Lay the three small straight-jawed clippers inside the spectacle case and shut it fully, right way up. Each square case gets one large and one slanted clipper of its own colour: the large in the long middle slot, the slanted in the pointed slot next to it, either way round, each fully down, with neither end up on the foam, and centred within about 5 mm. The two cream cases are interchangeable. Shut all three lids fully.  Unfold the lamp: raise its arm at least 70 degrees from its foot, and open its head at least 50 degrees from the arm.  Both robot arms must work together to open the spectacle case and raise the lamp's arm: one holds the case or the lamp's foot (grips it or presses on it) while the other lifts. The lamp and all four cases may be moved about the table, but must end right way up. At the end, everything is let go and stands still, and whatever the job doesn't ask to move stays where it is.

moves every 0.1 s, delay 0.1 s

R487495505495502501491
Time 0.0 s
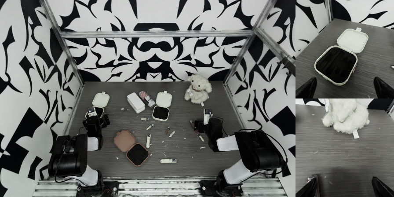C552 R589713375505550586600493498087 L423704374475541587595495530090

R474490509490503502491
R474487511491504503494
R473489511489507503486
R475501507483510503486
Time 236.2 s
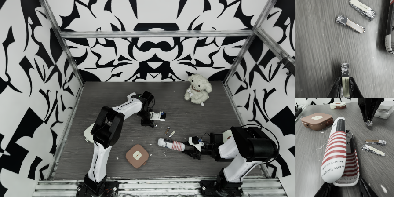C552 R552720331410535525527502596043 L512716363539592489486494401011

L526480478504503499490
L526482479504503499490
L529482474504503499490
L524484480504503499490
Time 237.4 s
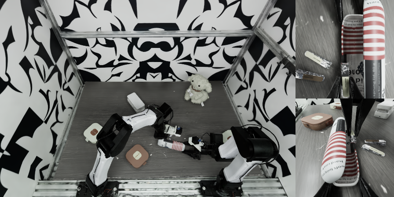C552 R552720331410535525527502596043 L529715344537591484474494404011

L500496492504498499490
L499497487504498499490
L499495487504499499490
L501495488503499499490
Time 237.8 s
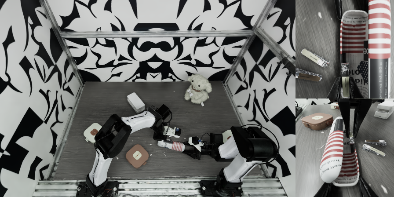C552 R551720331409535524526501596043 L527717341538592486475495403011

L502498490
L504498495503499498490
L505497497504500498490
L505497497504500498490
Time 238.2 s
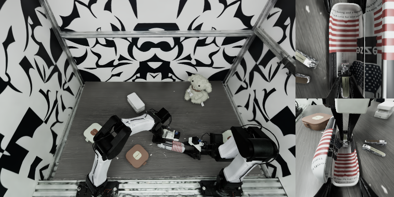C552 R551720331409535524526502596043 L527720339537592485475495403011

L506498497504500498490
L505499497503500498490
L505500496503500499490
L504500496
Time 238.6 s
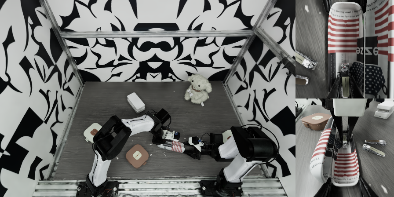C552 R551720331410535524527502596043 L527720339538591486476496403011

L504500496
L504500496
L504500496
L504500496
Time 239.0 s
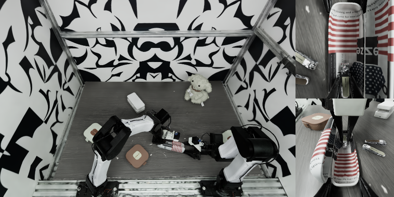C552 R551720331410535524527502596043 L527720339539591487476497403011

L504500496
L504500496
L504500496
L505500497
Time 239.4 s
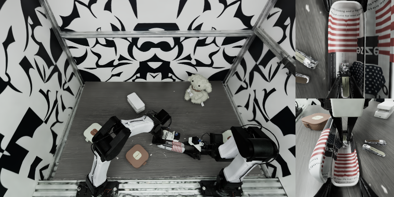C552 R551720331410535524527502596043 L527720339537592489476498403011

L505500497
L505500496
L505500496
L505500497
L505500496499501498514
L505500496499501498507
L505500496499501498505
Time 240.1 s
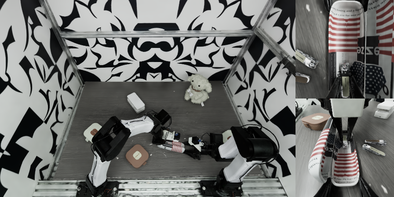C552 R551720331410535524527502596043 L527720339538592490476499403020

L504501496
L504500497
L504500497
L504500497
L504492501
L504485505
L505471507
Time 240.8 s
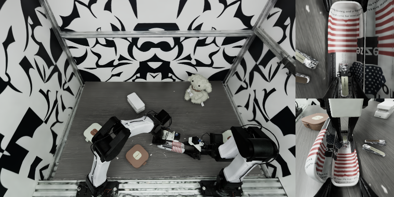C552 R551720331410535525527502596043 L527719339538592490476499403018

L505458509
L502450510
L498447509
L497458508498493501500
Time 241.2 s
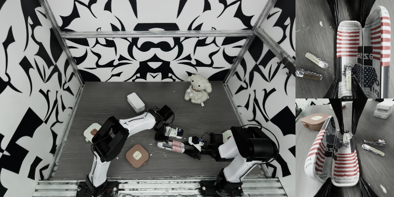C552 R552720331410535525527502596043 L531708341539592489476499403018

L498469508498486503500
L498482510498479504500
L500490513500475505500
L502494518501472504500
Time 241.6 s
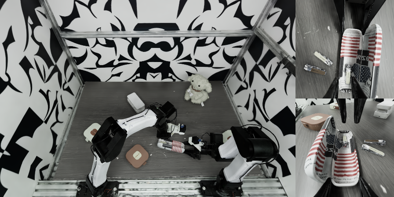C552 R552720331410535525527502596043 L532705341537593491488495401018

L504496523503470503500
L505498527504469502500
L506500528504469501500
L506503528504468501500
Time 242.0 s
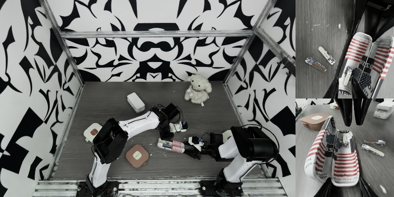C552 R552720331410535525527501596043 L534706343534594501514496401018

L506506528503468500500
L506508528503468499500
L506507528504468498500
L506506528504468498506
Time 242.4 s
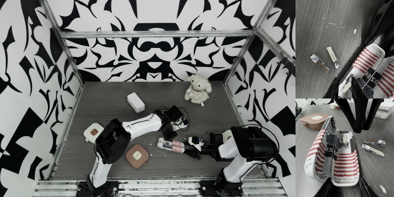C552 R552720331410535525527501596043 L537708346532594511541497409018

L505507527504469497506
L502505524504476498500
L500504523504481498500
L498505521504485499500
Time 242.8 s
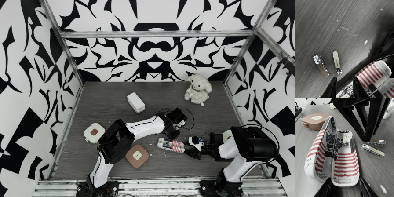C552 R552720331410535525527502596043 L539710348531593519560496420023

L498508520504487500500
L497511518504488500500
L497512517503488500500
L496510516503490501500
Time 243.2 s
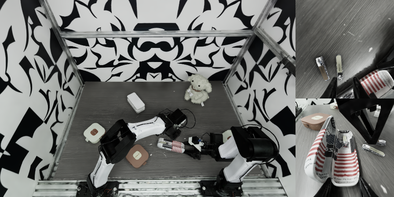C552 R552720331410535525527502596043 L540713350531592523567496426023

L497506516503492501500
L496503515503494501500
L496501514503496501500
L495500514503497501500
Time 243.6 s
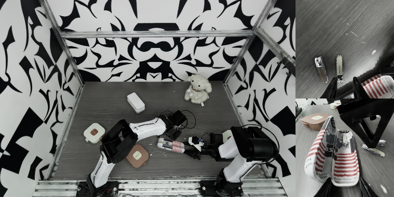C552 R552720331410535525527502596043 L540714350530592525571496429023

L495501514503497501500
L496500513503497501500
L497500510502498501500
L498498508
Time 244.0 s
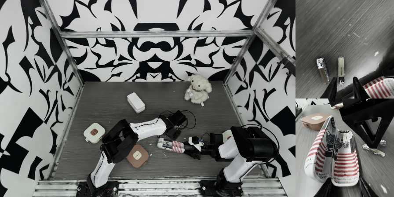C552 R552720331410535525527502596043 L540715351528592526571498430023

L499496507
L501495504
L501497501
hold
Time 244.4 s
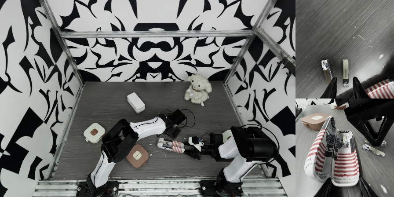C552 R552720331410535524527502596043 L539714353528592528572499431023

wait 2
L501505500
L501510501
L501513502
L500515503
L499515502
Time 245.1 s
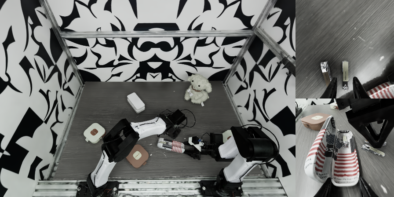C552 R552720331410535524527502596043 L540716354529592528573499431023

L499515500
L498516499
L497518497
L496517496
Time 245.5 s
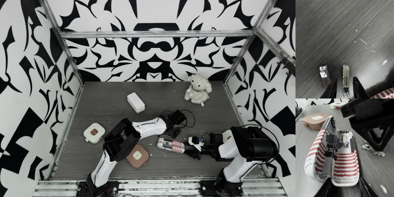C552 R552720331410535524527502596043 L541718355529591529573498431023

L496514496
L496511497
L497509497
L496510496
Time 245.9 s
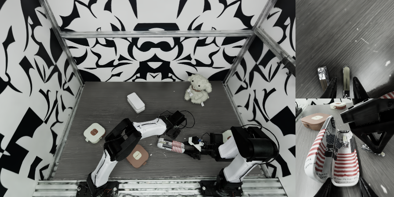C552 R552720331410535524527502596043 L541719355529591529573498431023

L496509496
L497506497
L500502499
hold
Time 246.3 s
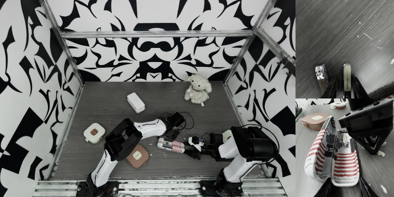C552 R552720331410535524527502596043 L539722354528592528572499431023

hold
hold
L500499501500499500477
L500499501500499500477
L500499500500499500490
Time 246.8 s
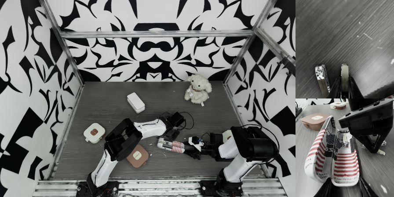C552 R552720331410535524527502596043 L539722354528592528572499431011

L501499500500499500490
L501499500500499500490
hold
hold
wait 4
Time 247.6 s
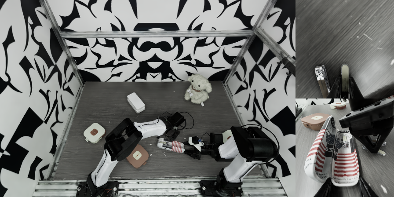C552 R552720331410535524527502596043 L540722354528592528573499431011

hold
L498489497500505501490
L496478495500510502490
L494476492499518502490
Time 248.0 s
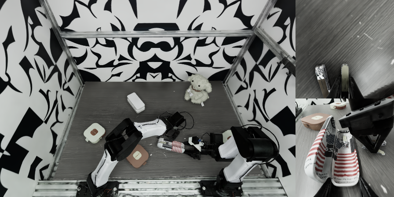C552 R552720331410535524527502596043 L539721353526593526570500429011

L493474490499524502490
L492473489499528501490
L492472489500530500490
L493473488501531499490
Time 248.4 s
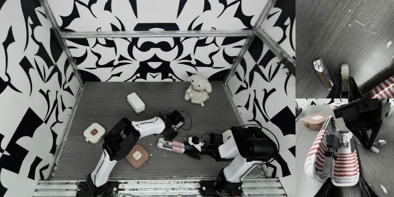C552 R552720331410535524527502596043 L536719351527595516552499415011

L493474486501532498490
L493476485500533497490
L491478484500533497490
L490479483500533496490
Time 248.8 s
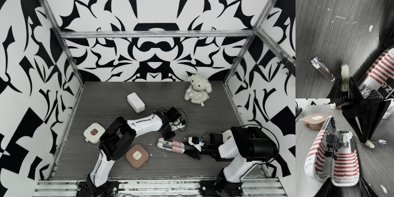C552 R552720331410535524527502596043 L534716349530595508530499405011

L490479482500533495490
L490479481500533494490
L489481479500533494490
L489485479500532493490
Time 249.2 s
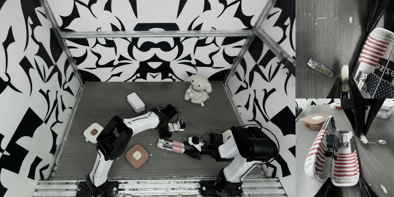C552 R552720331410535524527502596043 L532713346534594499502498400011

L489489478500531493490
L492496482499523493490
L495501486499515494490
L498500490500509495490
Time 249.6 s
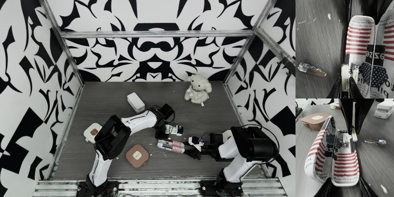C552 R552720331410535524527502596043 L529715343535593490481497402011

L500500492500506495490
L502499493501505495490
L503500492500505495490
L503499492500504495490
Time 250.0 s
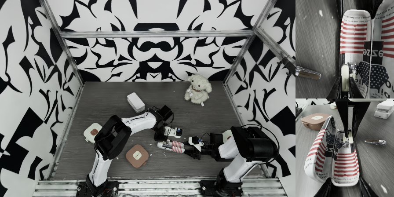C552 R552720331410535524527502596043 L528717342535593489478497402011

L503500493500504495490
L502502493500504496490
L501504493499503497490
L500504494499503497490
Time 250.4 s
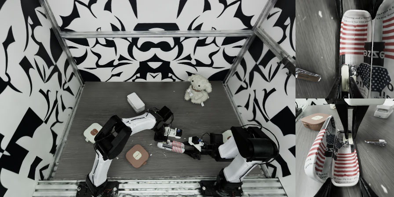C552 R552720331410535524527502596043 L529717342537592490478498402011

L499504494499503497490
L499504494500503498490
L499504493500503498490
L499504493500503498490
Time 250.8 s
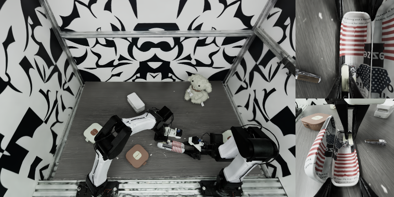C552 R552720331410535524527502596043 L529717342538592490478498403011

L498504494500503499490
L498503494
L498503495
L497503495
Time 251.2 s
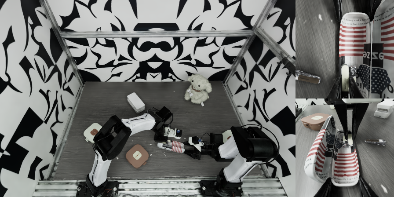C552 R552720331410535524527502596043 L529717342539591490476500403011

L497503495
L497503495
L497503496
L497503496
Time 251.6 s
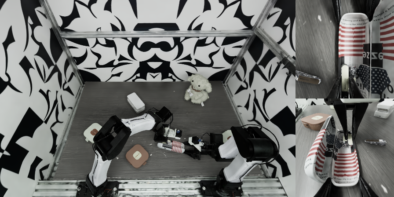C552 R552720331410535525527502596043 L529717342540591490475500403011

L497503496
L497503496
L497503496
L497503496
L498503497
L498503497
L498503497
L498503497
L498503497
L498503497
L498503497
L498503497
L498503497
L498503497
L498503497498500501514
L498503497498500501507
L498502498498500501505
L498503501
L498503501
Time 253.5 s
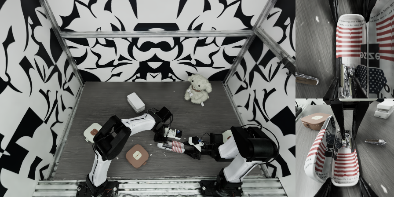C552 R552720331410535525527502596043 L529717341540591488475499403018

L498503501
L498503501
L498494501
L499485501
L498471502
L500457506501499500500
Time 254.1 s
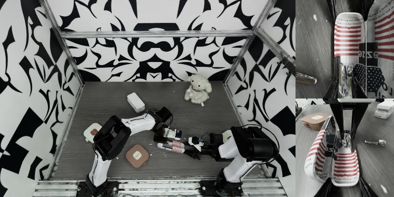C552 R552720331410535525527501596043 L527717339535592484475493403018

L506445512504497497500
L509439514506496496500
L509451515506488497500
L510462517506481498500
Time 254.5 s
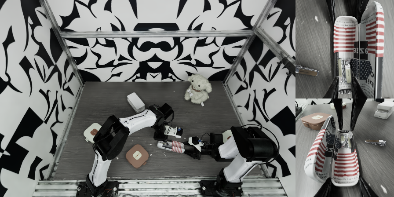C552 R552720331410535525527501596043 L528709341533593485480492402018

L509473519506475499500
L512476522507473498500
L515477524508471497500
L517478526508470496500
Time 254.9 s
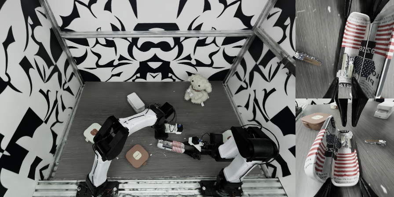C552 R552720331410535525527501596043 L526710342528595491500491400018

L517480528509470495500
L517481529509469495500
L518483529510469494500
L518486529509469494500
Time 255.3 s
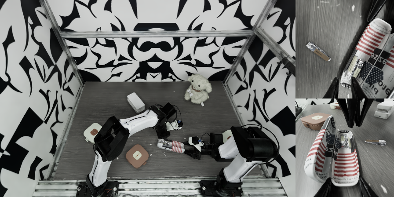C552 R552720331410535525527502596043 L527710347525597503530495405018

L518487529509469493500
L518488529509469492500
L518487530510469491500
L519486530511469490500
